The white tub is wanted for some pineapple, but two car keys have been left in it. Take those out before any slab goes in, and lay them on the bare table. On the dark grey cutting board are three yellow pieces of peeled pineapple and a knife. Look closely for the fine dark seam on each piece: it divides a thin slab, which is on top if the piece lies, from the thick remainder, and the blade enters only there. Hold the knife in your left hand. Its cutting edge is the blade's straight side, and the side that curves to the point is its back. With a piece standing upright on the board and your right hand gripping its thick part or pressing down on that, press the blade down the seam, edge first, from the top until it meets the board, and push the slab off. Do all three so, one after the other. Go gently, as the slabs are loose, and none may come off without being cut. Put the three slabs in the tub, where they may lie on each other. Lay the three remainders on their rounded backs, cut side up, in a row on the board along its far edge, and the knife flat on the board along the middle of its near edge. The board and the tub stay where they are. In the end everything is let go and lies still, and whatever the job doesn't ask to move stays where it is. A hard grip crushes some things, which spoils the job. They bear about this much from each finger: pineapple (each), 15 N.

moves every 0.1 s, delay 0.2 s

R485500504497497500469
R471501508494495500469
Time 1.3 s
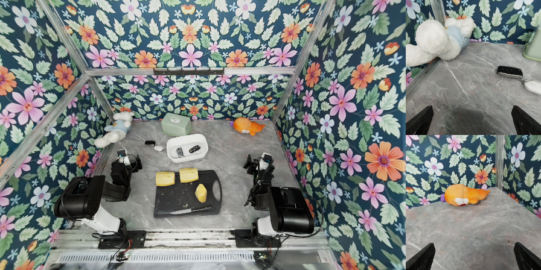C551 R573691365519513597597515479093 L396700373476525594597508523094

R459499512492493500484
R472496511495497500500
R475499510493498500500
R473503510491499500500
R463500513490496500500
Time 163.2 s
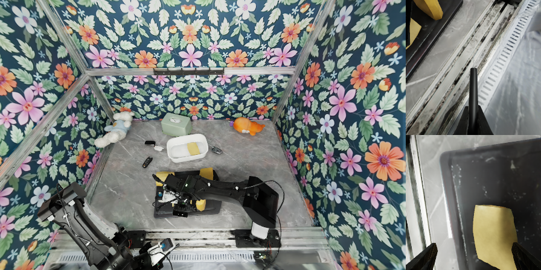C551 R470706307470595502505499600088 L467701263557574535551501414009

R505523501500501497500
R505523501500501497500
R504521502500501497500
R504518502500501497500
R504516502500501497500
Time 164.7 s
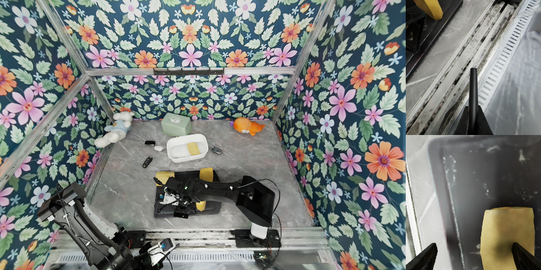C551 R470713307471596503505499600088 L467701263557574535551501414009

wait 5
R502486505
R502471511500499499500
R501474524
R498481532501497501500
R498492529501496502500
R498505516499494501500
R495509505499494502500
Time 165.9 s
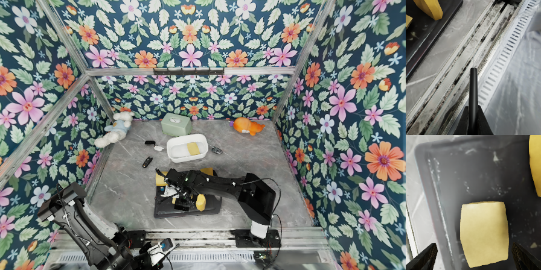C551 R473709316474596504508498600088 L467701263557574535551501414009

R491508500499495503500
R490508499500496504500
R491508500500496504500
R491507500500497504500
R490506501500497504500
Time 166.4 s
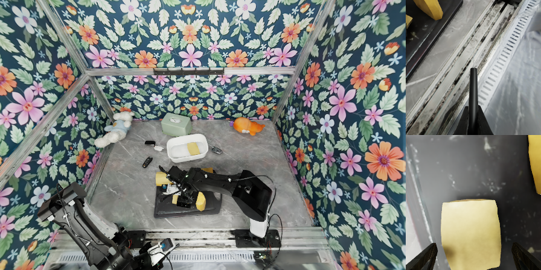C551 R474713318476597503506498600088 L467701263557574535551501414009

R490506501500497504500
R491505501499497504500
R492503500499497504500
R491500500499497504500
R491498499500497504500
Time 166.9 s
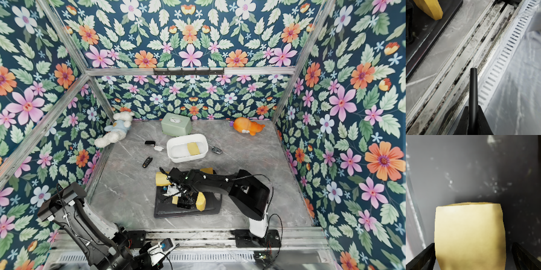C551 R473717318476597503505498600088 L467701263557574535551501414009

R491497499500497504500
R492497499499497504500
R493497500499498504500
R494498500499498503500
R495498500
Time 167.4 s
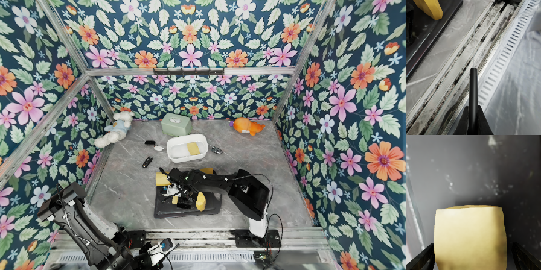C551 R472717318474597502504499600088 L467701263557574535551501414009

R497499500
R498499500
R498498501
R499499501
R499499501
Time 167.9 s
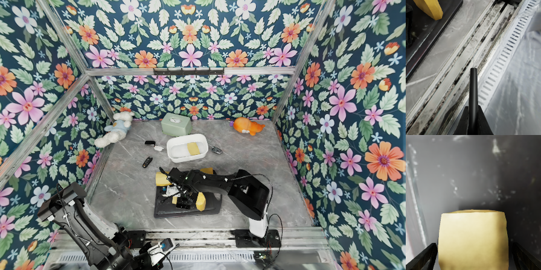C551 R472717317472596501503500600088 L467701263557574535551501414009

R499498501
R499498501
R499498501
R499498501
R499499501
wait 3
R501500500500500500495
R501500500500500500495
R500500500500500500495
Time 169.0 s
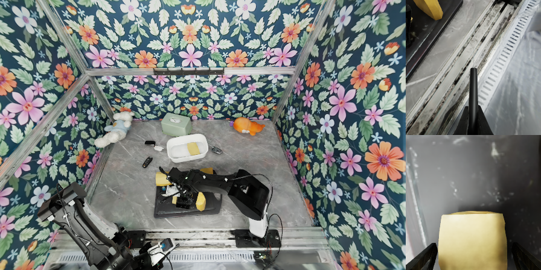C551 R471716317472596501503499600086 L467701263557574535551501414009

R500500500500500500495
R500500500500500500495
R500500500500500500495
R500500500500500500495
R500500500500500500495
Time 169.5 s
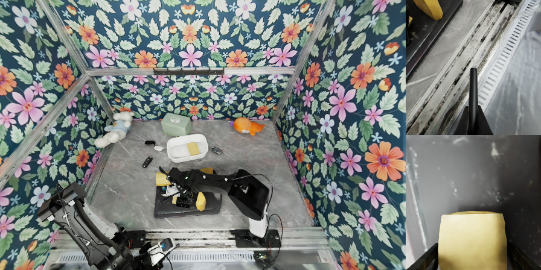C551 R471716317472596501503499600078 L467701263557574535551501414009

R500500500500500500495
R500500500500500500495
R500500500500500500495
R501500500500500500495
hold
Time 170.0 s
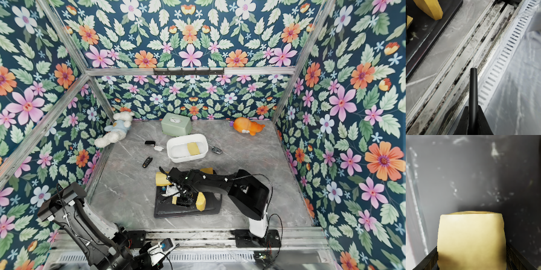C551 R471716317472596501503499600069 L467701263557574535551501414009

hold
hold
R500478500501507501500
R500455500501514502500
R500434502501520504500
R499419504503524506500
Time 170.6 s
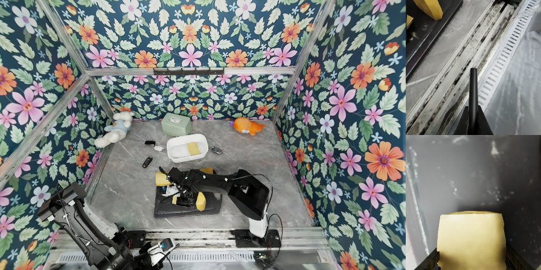C551 R472715317474596501507501600068 L467701263557574535551501414009

R500428513503525507500
R503445521502526505500
R505471532501525504500
R505485540501523504500
R503494543502521504500
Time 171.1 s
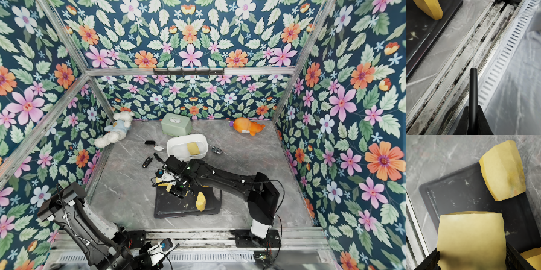C551 R468691323465593511530500595068 L467701263557574535551501414009

R497498544503519504500
R492497545504518506500
R490494546505517508500
R490492550506518509500
R489491551506518509500
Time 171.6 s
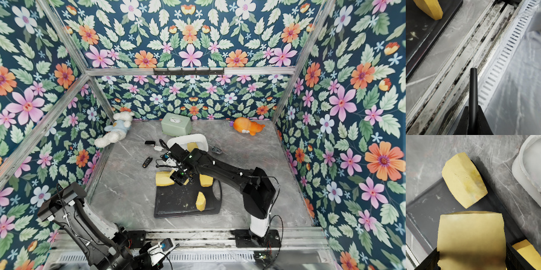C551 R469690341465592520554502584068 L467701263557574535551501414009

R489491549506517509500
R489491550506518509500
R490491550506518509500
R490491549506518509500
R491491550507518509500
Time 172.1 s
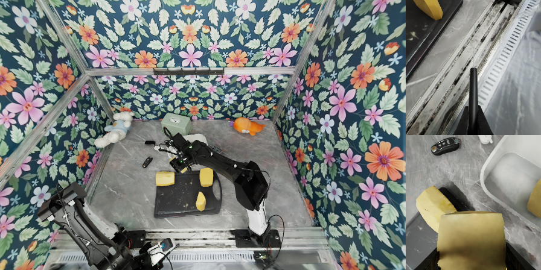C551 R467690358463588530570505571068 L467701263557574535551501414009

R491491551507519509500
R491491550507518508500
R491492552506519508500
R492493552506520508500
R494495549505519507500
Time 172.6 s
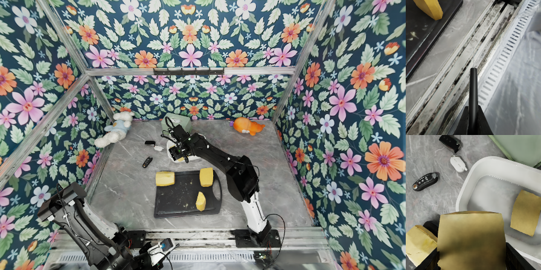C551 R464689374463584539581508558068 L467701263557574535551501414009

R497509540502519504500
R498522532498519501500
R500530524496517499500
R502538515494516496500
R505538508493514494500
